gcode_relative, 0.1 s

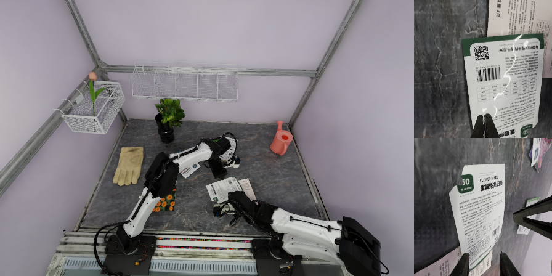R 196 -121 66, 66 28 -69, 66 23 72, 30. L 304 -84 48, -14 -34 -93, -94 -25 24, 0. Camera -127 2 867, 65 0 -76, 2 -100 2

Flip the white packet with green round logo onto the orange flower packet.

T1 G91 G1 X0.0 Y0.0 Z0.0 A0.0 B0.1 C0.2 S31.3
T2 G91 G1 X-0.2 Y0.3 Z0.2
